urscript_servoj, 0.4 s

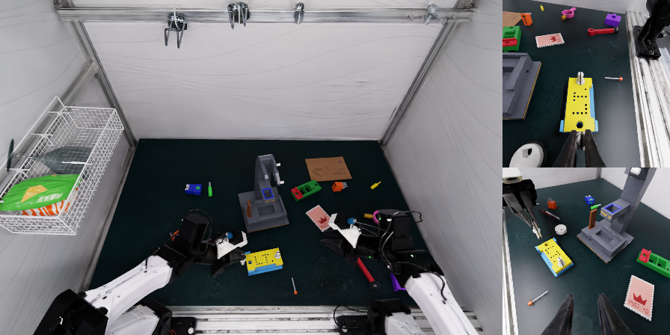R joints 4 43 30 -33 -46 -39, 205 -170 168, 44 75 -50, 87 -49 4, 25. L joints -29 62 23 -5 42 31, 180 77 103, 14 -84 -52, -98 -18 3, 11. Camera -121 56 877, 64 -1 -77, -1 -100 1
servoj([0.0619, 0.7430, 0.5222, -0.5754, -0.7993, -0.6876]) # right
rq_move(187) # right
servoj([-0.5128, 1.0878, 0.3979, -0.0797, 0.7283, 0.5489]) # left
rq_move(226) # left

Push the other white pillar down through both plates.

servoj([-0.0838, 0.8303, 0.5513, -0.8067, -0.8198, -0.9691]) # right
rq_move(184) # right
servoj([-0.5085, 1.0873, 0.4028, -0.0507, 0.7134, 0.5442]) # left
rq_move(255) # left
